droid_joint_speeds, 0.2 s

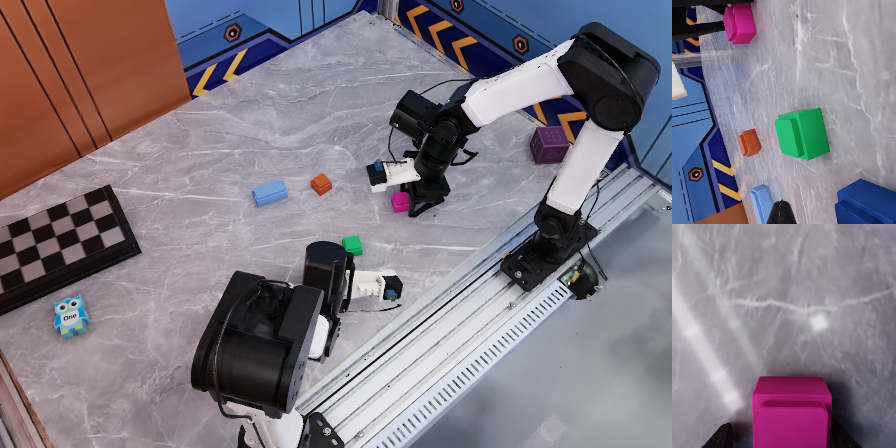R joints 19 89 41 -31 -12 -43, 245 -185 14, 11 25 -96, 89 -46 -1, 53. L joints -54 90 17 43 -3 89, 214 17 56, 55 -68 -49, -30 38 -87, 0. Camera -190 347 892, 45 -36 -82, -63 -78 0

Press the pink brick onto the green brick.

[0.00, 0.00, 0.01, -0.02, 0.00, 0.00, 0.45, 0.00, 0.00, 0.00, 0.00, 0.00, 0.00, 1.00]
